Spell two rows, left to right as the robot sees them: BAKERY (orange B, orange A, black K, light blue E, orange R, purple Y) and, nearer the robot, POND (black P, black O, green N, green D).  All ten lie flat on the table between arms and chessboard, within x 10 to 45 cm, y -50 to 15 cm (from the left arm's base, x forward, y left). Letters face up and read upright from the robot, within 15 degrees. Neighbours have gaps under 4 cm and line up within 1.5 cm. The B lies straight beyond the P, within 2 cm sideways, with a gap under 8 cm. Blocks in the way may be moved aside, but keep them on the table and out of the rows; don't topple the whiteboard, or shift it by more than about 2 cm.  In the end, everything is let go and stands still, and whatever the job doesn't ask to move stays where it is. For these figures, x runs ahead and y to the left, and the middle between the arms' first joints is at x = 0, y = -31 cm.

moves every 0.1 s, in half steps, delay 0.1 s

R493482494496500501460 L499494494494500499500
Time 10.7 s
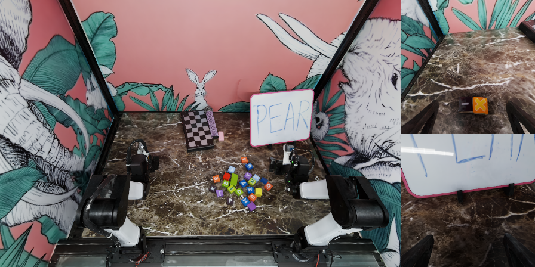C551 R601703377505548588600496497093 L435699377478541589597518516093

R486462490494500501460 L499488485486500497500
R452458468478502505479 L495476453457502490500
R422464450465504508500 L493464426431504481500
R390496418442508509500 L488462388397506473500
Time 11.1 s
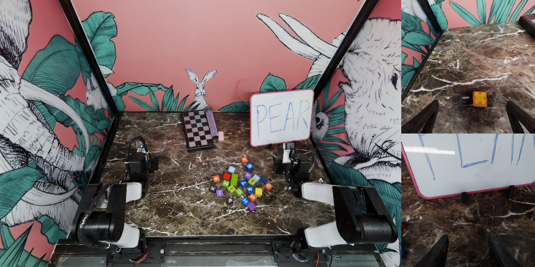C551 R596697375502550586600497499054 L435695375480548585598517513093

R385526390422514508500 L492490346364508465500
R390544370410520505500 L500524323352510464500
R398542360407526502500 L505520310351512462500
R406538355406530498500 L510514332376510468500
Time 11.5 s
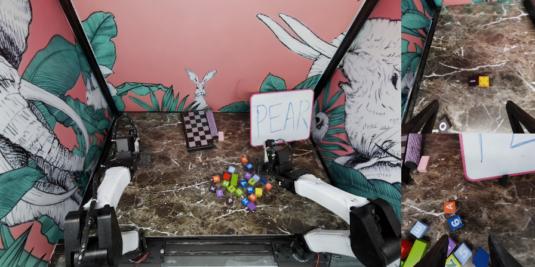C551 R570693364494573568600504504054 L431686367486577563599512508093

R408534354407530494500 L515512355404510472500
R412522355411530493500 L522518386435508480500
R411508357413528493500 L520520416458506486500
R426502373424526492500 L514510450475504492500
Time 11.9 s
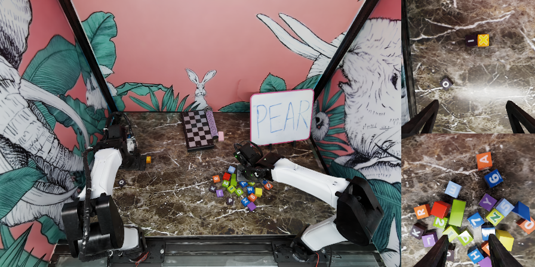C551 R548696347496594533600505496054 L431686352497596528600503502093

R439498386432522492500 L507504471485504494500
R474500413449518490500 L504500483491502496500
R496500433464514489500 L503500486493502496500
R513500456476510490500 L502498492
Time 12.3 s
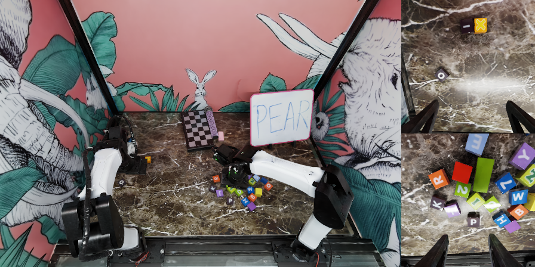C551 R535695335497600507599504487054 L432687348499598521600501500093

R514500468484506490500 L501496496
R512500478490502491500
R511500482492502492500
R510500484494500492500
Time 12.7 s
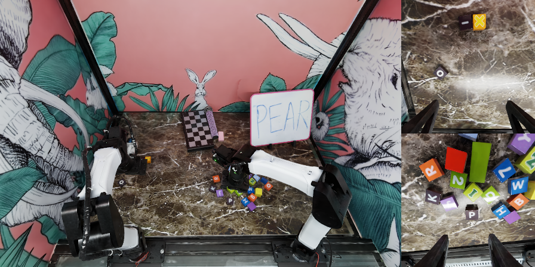C551 R535695333498600502599502484054 L432687347500598520600500500093

R510500486494500492500
R509500488495500495500
R506500493
R505500495
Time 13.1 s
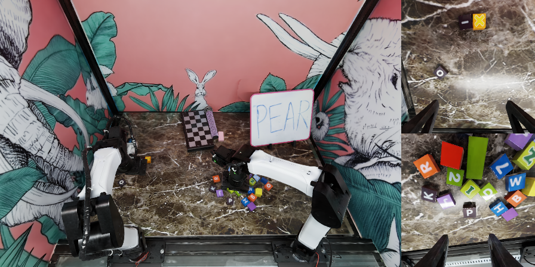C551 R536695331500600500599500484054 L432687347500598519600500500093

hold
hold
hold
hold
R499518498509500498500 L491508502498492500460
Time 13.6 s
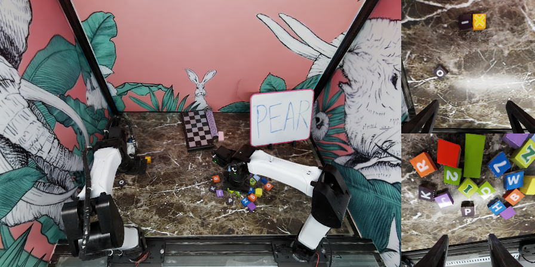C551 R537695331501600499599499483054 L432687347500598519600500500093

R499534496517500498500 L481516502497484497460
R500558492532500494500 L444552503485446492480
R500564498548500495500 L410582505476412488500
R493552511554502499500 L398586506472396489500
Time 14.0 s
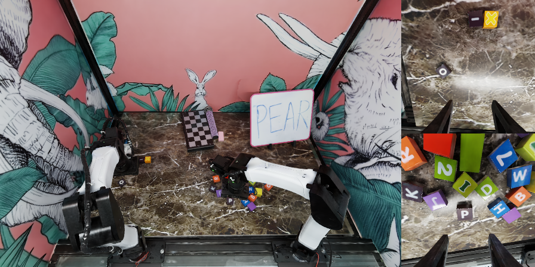C551 R538703326506600503599494486054 L427691347500599514599498514054

R488540526552504505500 L402568507475394494500
R483524537541508508500 L432542508485422501500
R487518536529508509500 L456532504491446504500
R490516531521506507500 L483528496493470504500
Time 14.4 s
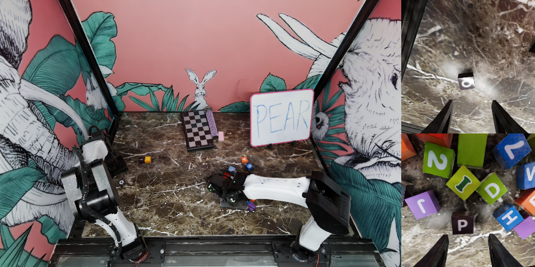C551 R537711325508598520599495486054 L413703349502600503582497558054

R497524522516504504500 L493524494493484504500
R502530517512502501500 L496516493495490505500
R505534514508502500500 L497514489495494505500
R503526513508502500500 L499512487493496502500
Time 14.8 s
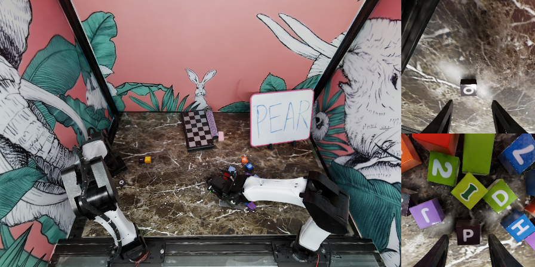C551 R536715326506597524599498484054 L411705351502600503576497564054

R503516513508502500500 L500512484493496502500
R503508513508502500500 L500512484491498502500
R505506512507502498500 L500512484491498502500
R508506510507500498500 L502512484491498502500
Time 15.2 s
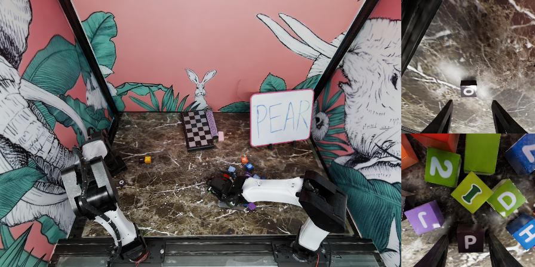C551 R535716327505597525599499484054 L411705351501600503576497565054

R508506508507500498500 L504510484494498501500
R508504508 L505506489
R509504506 L503502495
R509504504
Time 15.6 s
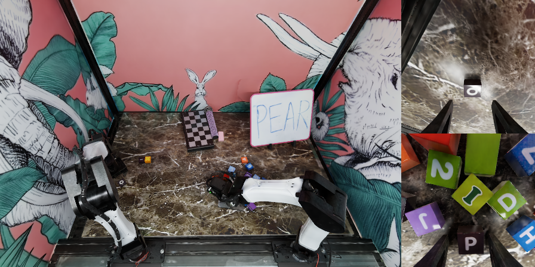C551 R535716327505596527599500484054 L411707349500600500575500566054

R510498502501500496467
R508492500499500498467
R507488498497500497481
R506484493497500497490
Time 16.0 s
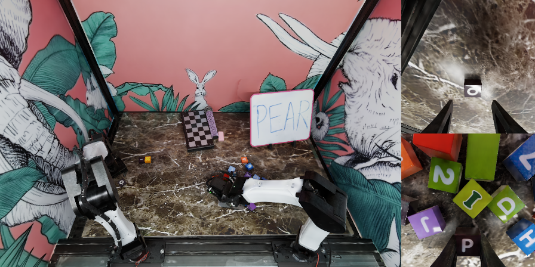C551 R536716328505595529599500484029 L411707349500600500575500566054

R503466495496500499490
R499446496498500500490
R497420497
R489396502
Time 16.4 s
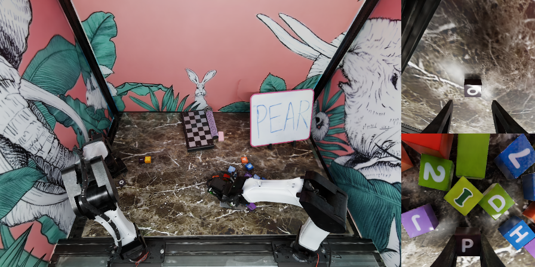C551 R538714328509596528599495484029 L411707348500600500575500566054

R486392505500500508490
R489400503
R468430513499498504490
R444454526499494504490
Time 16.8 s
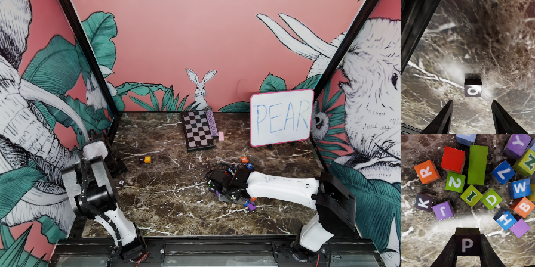C551 R535702329506595529599499484029 L411707348500600500575500566054

R409474546501492506490
R385488558501488506490
R368488567502486509490
R364484570503484511490
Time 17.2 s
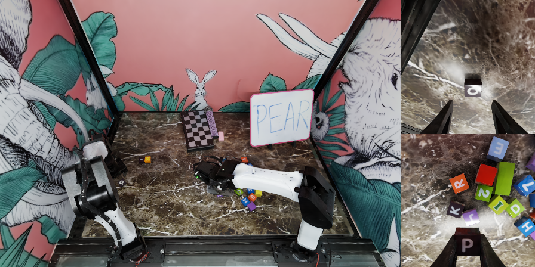C551 R521700337504595531599501486029 L411707348500600500575500566054

R364480570505484512490
R366482568503484511490
R369502565504484509490
R374524562502484509490
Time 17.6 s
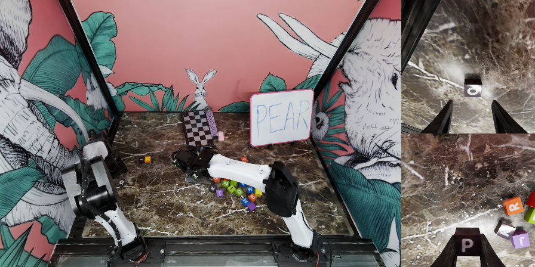C551 R497700350496593535599508492029 L411707348500600500575500566054

R397540549501486504490
R417546537500486502490
R450538521498488501490
R469528509498490501490
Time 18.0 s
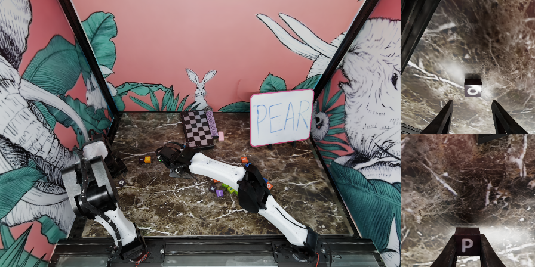C551 R481709360492592538599510498029 L411707348500600500575500566054

R488514499495494503490
R486506499497494505490
R485498501499496506490
R486498499499496506490
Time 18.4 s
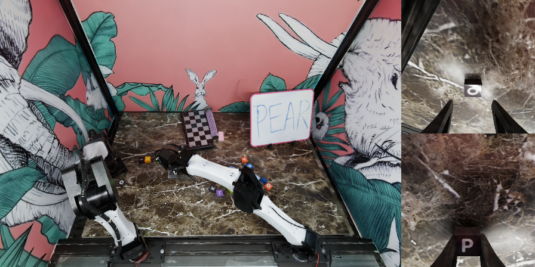C551 R480713360493593537600508499029 L411707348500600500575500566054

R486494499497496505490
R488494499497496505490
R488494499497496505490
R488494499497496505490
R488494497497496505490
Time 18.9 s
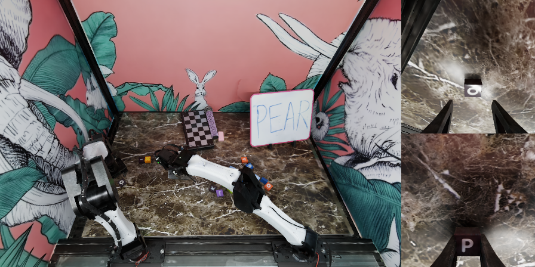C551 R479713360492593537600508499029 L411707348500600500575500566054

R490494498497496505490
R495498497
R496498499
R496496499
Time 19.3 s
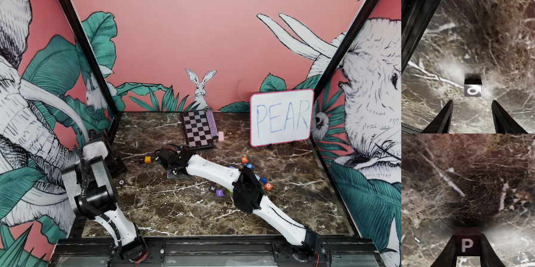C551 R478713360490593535599510501029 L411706348500600500575500566054

R498496501
R498496501
R498496501
R500496502
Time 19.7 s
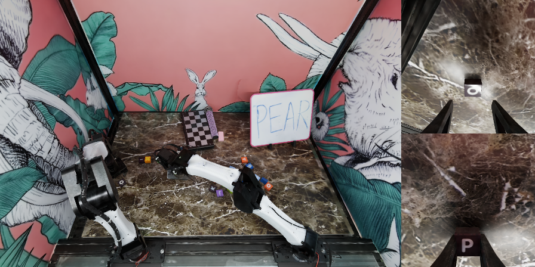C551 R478713360490593535599510501029 L411706348500600500575500566054

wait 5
R500502498502498500490 L502508500
R499508498502496500490 L504514499
R499508498 L506520499500498500500
R496496501 L507520504
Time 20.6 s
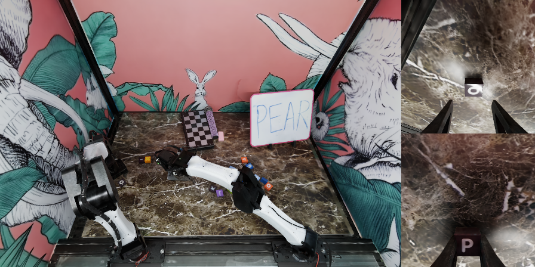C551 R478715360490593535599510502029 L412708347501600499575500566054

R498498501 L504522509
R500500502 L502526511
R502502500 L497532512
R502504499 L498536510
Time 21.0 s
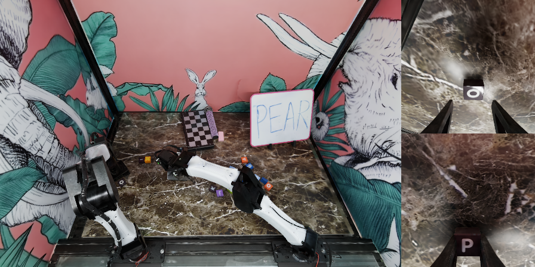C551 R477715360488593536599511503029 L413710347501600499575500566054

R502504499500498498514 L498540510
R502502499499498498511 L498546508
R505498497499500498507 L498538508
R507496496 L498528508
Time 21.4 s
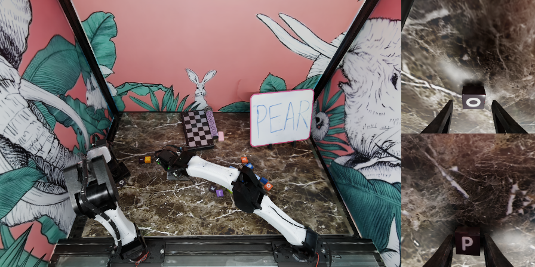C551 R477715360488592536599512503040 L413714347500600500575500566054

R507476496 L498520510
R507458496 L498518508
R505432497503500505500 L499518504
R507420498506498508500 L500514502
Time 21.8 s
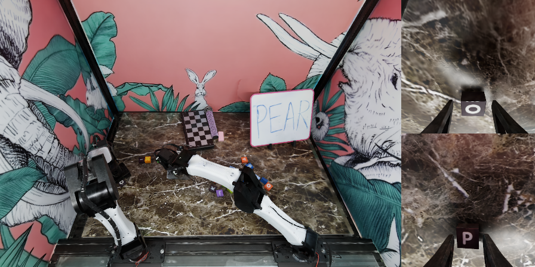C551 R476710360487592537599513504039 L412716348500600500575500566054

R536422503500486498500 L500500502500498500466
R552408513498474493500 L500490502500498500466
R593424525493448486505 L500486502500498500481
R637450538491430477505 L501482502500498500490
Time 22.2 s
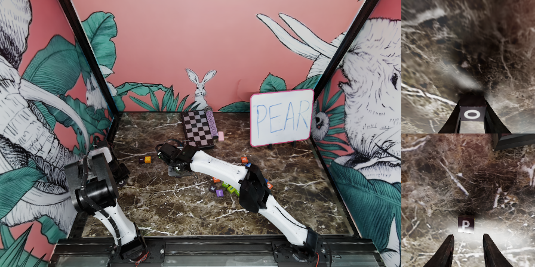C551 R480703360486593535599511512040 L412717348500600500574500567029

R665474542491412477500 L500464502500500500490
R655478548496398485500 L499444504502500500490
R641478545498388493500 L499420506
R630476540500382498500 L499400504
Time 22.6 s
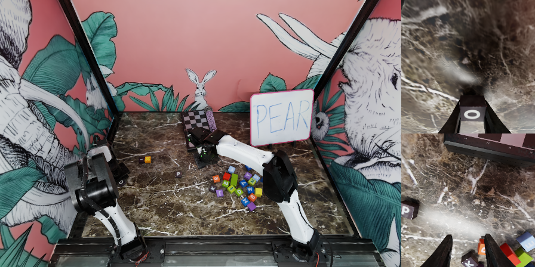C551 R510701368489597521589500545044 L413714348501600498574500567029

R631476536501380502500 L504396501503504503490
R636478533503378505500 L511402497500508500490
R635498529502378507500 L542432496498534500490
R636518523502378509500 L570458499496558499490
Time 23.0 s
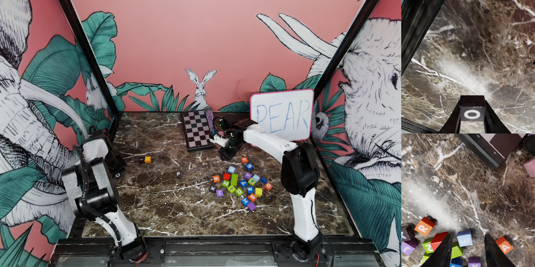C551 R536700378482598512557500582044 L413702350500600501575500566029

R613534509500392508500 L608474504498592500490
R591546499498404510500 L630480509500616500490
R548556487494428509500 L640484507500630500490
R516560477490448508500 L640486509500636500490
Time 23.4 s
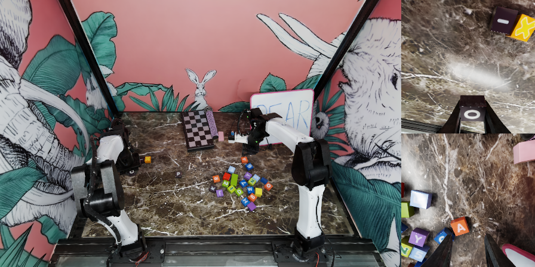C551 R558703386476597507516497599044 L431699352500600499597500525029

R494546474490466508500 L635486510502638500490
R489534477492480508500 L633486514502638500490
R490524481492490506500 L633490520502638500490
R490520481490494506500 L633498528502640500490
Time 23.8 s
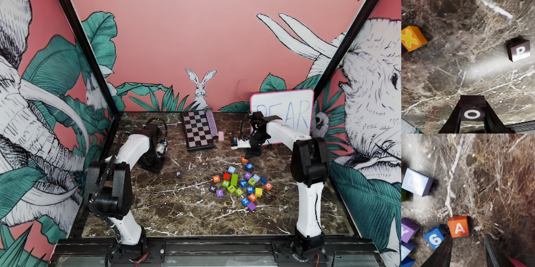C551 R560708384475597502499498600044 L455699354500600499590500456029

R490516483490496506500 L632518526500638500490
R492516482490498506500 L628534525500636502490
R490516481490498506500 L609544527502618500490
R490516481488498505500 L592544529504602499490
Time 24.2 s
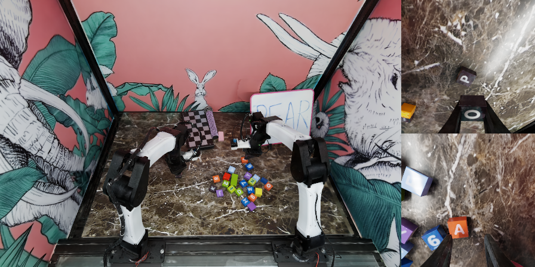C551 R560709384475597502497497600044 L478704357499600497540498409029

R492512484490500506500 L555538526507572498490
R497508487491500504500 L533530526507548498490
R498502489 L513520522507526498490
R500500492 L506516516506516499490
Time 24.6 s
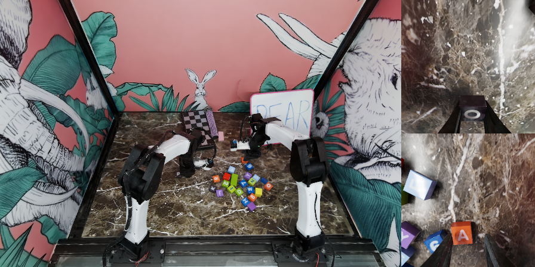C551 R558710383472596499497500600044 L488711358499600498506498400029

L501508513504508499490
L496506507502506500490
L496506501
L496506499
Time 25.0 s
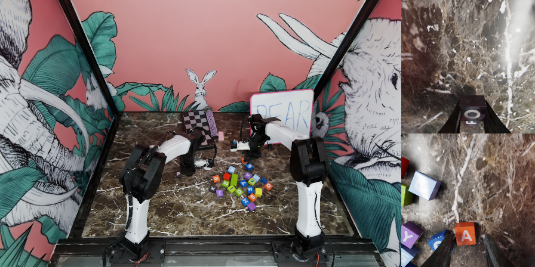C551 R558710382472596497497502600044 L489712360501600500503500400029

L494506499
L494506499
L494504499
L497502497
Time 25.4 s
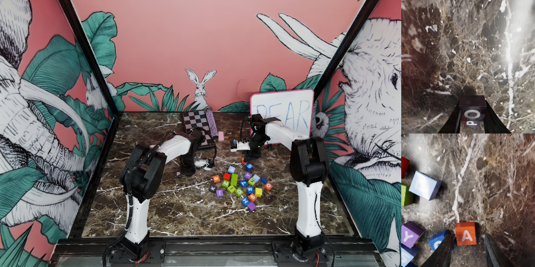C551 R558710382472596497497502600044 L489713360500600500501500400029

hold
hold
hold
hold
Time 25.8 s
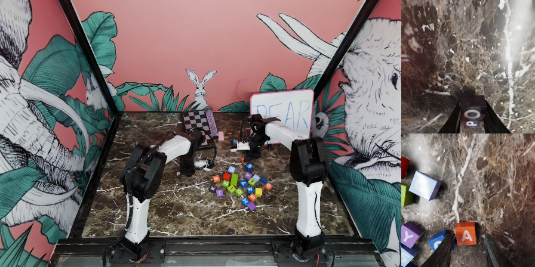C551 R558710382472596497497502600044 L489713360500600500500500400029

R501504502 L494500501
R504508501 L487504501
R504510501 L490506500
R504512501 L493508502
R502512499 L497508505
R502512499 L498510508
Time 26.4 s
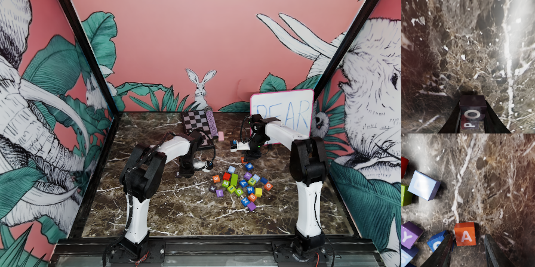C551 R558711382472596497496502600044 L488714359499600499500499400029

R502508499 L498510508
R502508500 L498508508
R502506500 L498506508
R502506500 L498506508
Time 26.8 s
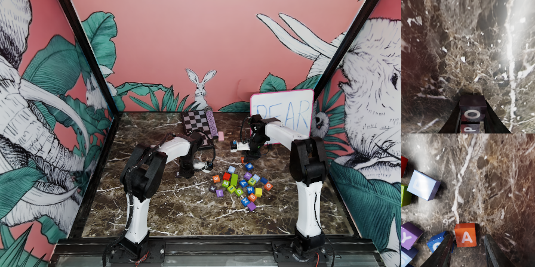C551 R558711382472596497496502600044 L488716359499600499499499400029

R502506499 L499504506502498499514
R502504499 L497500505502498499514
L497496505502498499510
L497490505
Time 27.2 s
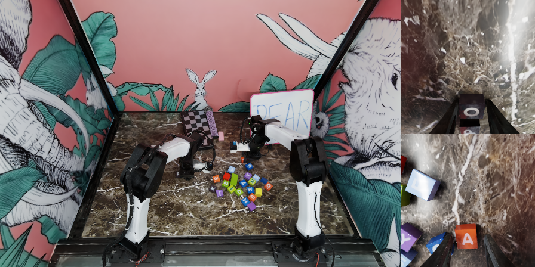C551 R558712381472596497496502600044 L488716359499600499499499400041

L499472506
L499452506
L496424507
L497398512505498497500
L474388504507484496500
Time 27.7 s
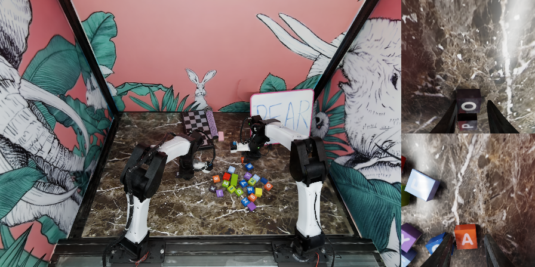C551 R558712382472596497496502600044 L487713359498600497499497400041

L446388493507472496500
L395416474507448496540
L359442462507430496540
L336470448505416495531
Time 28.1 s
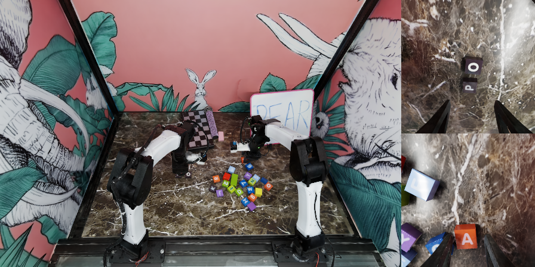C551 R558712382472596497496502600044 L477700358500600501514501401071

L334478453508410494512
L339480461510410492506
L341482467515410491500
L347482471515412491500
